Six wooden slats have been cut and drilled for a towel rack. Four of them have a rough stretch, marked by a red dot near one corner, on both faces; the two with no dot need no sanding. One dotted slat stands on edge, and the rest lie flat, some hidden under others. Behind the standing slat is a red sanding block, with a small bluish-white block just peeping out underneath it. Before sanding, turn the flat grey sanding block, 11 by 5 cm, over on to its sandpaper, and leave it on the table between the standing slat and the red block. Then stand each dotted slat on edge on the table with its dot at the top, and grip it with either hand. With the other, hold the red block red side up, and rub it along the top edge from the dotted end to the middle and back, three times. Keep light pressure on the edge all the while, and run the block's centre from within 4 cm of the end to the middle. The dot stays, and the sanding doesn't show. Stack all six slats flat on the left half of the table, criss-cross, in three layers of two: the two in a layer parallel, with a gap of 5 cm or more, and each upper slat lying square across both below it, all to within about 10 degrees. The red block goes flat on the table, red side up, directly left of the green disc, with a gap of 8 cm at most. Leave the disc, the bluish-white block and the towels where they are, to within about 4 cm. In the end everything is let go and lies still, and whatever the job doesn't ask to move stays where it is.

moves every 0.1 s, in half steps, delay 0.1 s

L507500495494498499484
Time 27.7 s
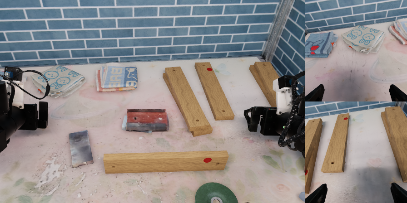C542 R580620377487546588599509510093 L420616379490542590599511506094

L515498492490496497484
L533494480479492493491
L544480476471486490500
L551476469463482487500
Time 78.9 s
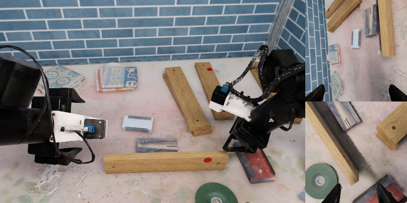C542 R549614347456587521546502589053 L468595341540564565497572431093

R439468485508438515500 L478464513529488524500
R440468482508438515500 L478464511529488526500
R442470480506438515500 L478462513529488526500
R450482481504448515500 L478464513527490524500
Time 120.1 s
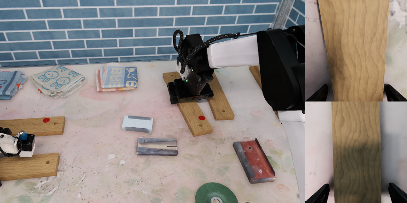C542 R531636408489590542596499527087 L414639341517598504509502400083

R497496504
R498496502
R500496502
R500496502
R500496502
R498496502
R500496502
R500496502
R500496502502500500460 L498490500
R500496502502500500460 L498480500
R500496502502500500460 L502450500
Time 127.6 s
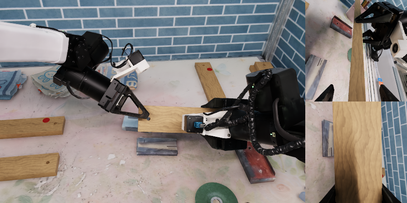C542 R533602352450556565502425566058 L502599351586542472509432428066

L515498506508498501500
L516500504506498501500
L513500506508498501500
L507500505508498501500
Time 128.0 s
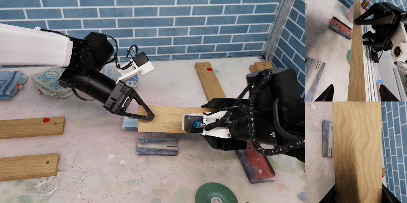C542 R533602352450556565502425566058 L505600350587541472509432427066

L503498508508498501500
L501496510508498501500
L499494508508498501500
L499494508508498501500
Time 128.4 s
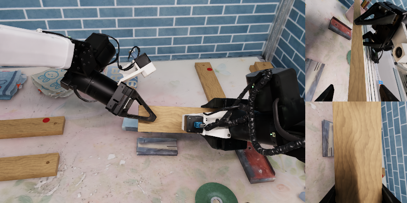C542 R533602352450556565502425566058 L506600350587541472509432427066

L499496508508498503500
L499498506
L499502504
hold
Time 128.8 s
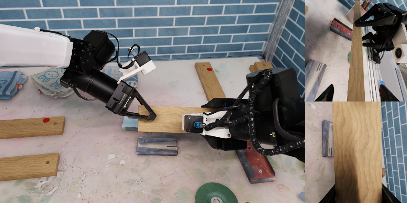C542 R533602352450556565502425566058 L506599351587542474510434426066

hold
hold
hold
L502498500500500498460
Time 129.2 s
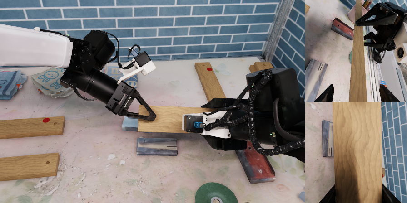C542 R533602352450556565502425566058 L506600351586543474510434425066

L502498500500500498460
L500498500500500498460
L500498498498500500473
L500500500498500500483
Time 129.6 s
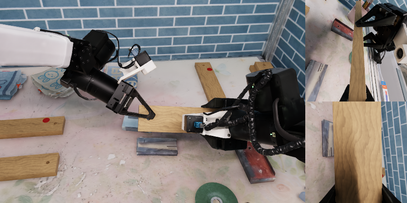C542 R533602352450556565502425566058 L506599351587543474510435425018

L498500500498500500482
L500500500498500500482
R500502500500500500530
R500502500500500500530
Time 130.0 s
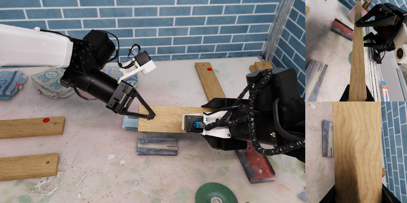C542 R533602352450556566502425566059 L506599351587543474510435425018

R500502500498500500526
R503514494492500497500 L505490497499504492490
R503516494492500497500 L505490497501504492490
R503516494492500497500 L505490497501504492490
R503516494492500497500 L505490497501504492490
R503516494492498497500 L505490497501504492490
R510504485494498497500 L504490499501504492490
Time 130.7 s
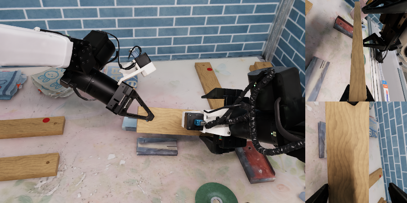C542 R533600352449555567503424565087 L505601351585546475513435426018

R518492474 L504490499501502494490
R533468464496502499500 L496494499505502495490
R547450456496506501500 L488498500511502495490
R548454460494508501500 L486500500513500496490
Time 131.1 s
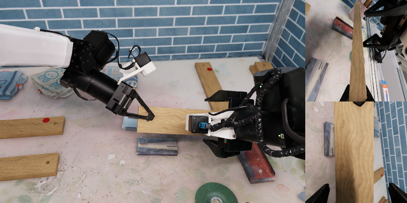C542 R535598349449555566503425566087 L505600351586544474511435425018

R555458469486516502500 L473506492521500497490
R562466478477522505500 L459506490531498496490
R555474485477522505500 L460496494535498497490
R556470488475526507500 L458492496545500496490
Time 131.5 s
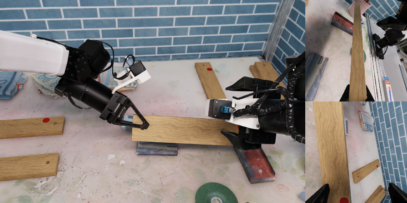C542 R544587346453555569512426567087 L502604347586544475509437423018

R558468488472528510500 L460496496551500497490
R552472491475526509500 L462504495544500500490
R549478493474530511500 L454512498548498503490
R546494490468532512500 L447516501554496504490
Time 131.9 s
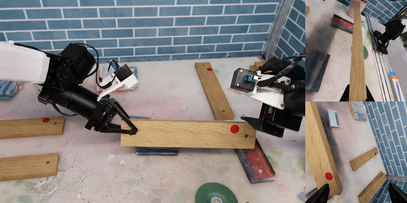C542 R553578346462558572527433569087 L496604344588544481505452412018

R544518492466538515500 L436522497560496504490
R539532495467544518500 L432522497564496505490
R529550494467546518500 L435522501566496505490
R531558498468550516500 L437526501566498505490
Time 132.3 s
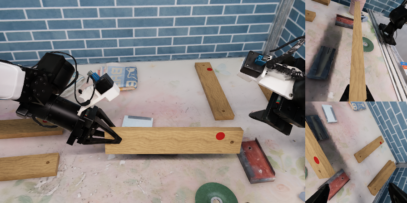C542 R557579346468565569543445572087 L487607340588546491505471405018

R534564501468552516500 L449546505556498506490
R534568501466552513500 L460564509546498506490
R532570500466552513500 L476568515531496506490
R534568501468554514500 L485560518523496507490
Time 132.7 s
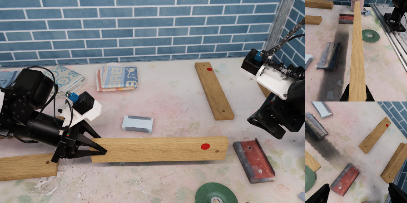C542 R561587348479574563565463566087 L480614337589545501504493400018

R535566499470554514500 L490542525515494506490
R535564497470554514500 L491526523511494508490
R533564497470552514500 L491516519509492507490
R537566497468554514500 L490516515505492509490
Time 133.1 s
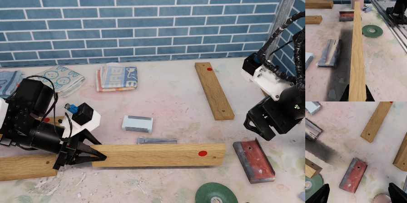C542 R563594348485580557580476555087 L480617339589545502503499400018

R537568495468554512500 L490516513503492508490
R535566495468552512500 L488518510501492508490
R533566493470552512500 L491516509499492508490
R533566493470552512500 L493512507499494506490
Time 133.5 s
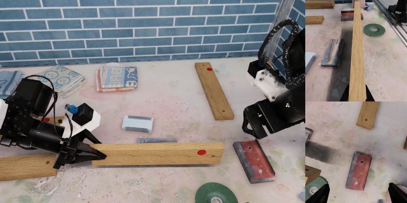C542 R565602350490587548593490537087 L479618340589546505504501400018

R530568490475542509500 L497508504
R524566489481530505500 L498504502
R518560490488520502500
R515548496494514501500
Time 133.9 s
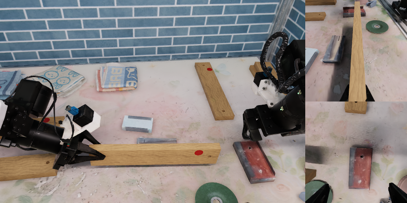C542 R568610349494592538598499519087 L478619341587548507506502400018

R514538500496510499500
R512532500498508498500
R510530497498506498500
R511532495
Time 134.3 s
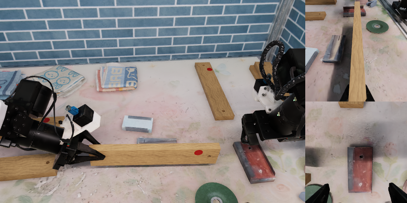C542 R569615349494593537599500514087 L478619341587548507507501400018

R511534495
R511534495
R511528495
R511520493
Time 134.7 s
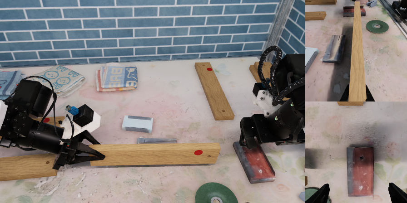C542 R569618350495593537599500514087 L478619341587548507507501400018

R511516493
R511516491
R511516491
R512516490
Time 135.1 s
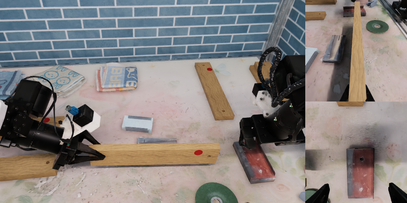C542 R569618350494592538599500514087 L478619341587548507507501400018

R509512491
R507508495
R504504499
R504502501
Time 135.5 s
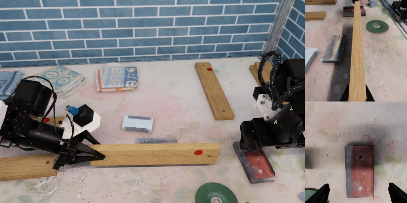C542 R569620349495593536599500513087 L478619341587548507507501400018

hold
hold
hold
hold
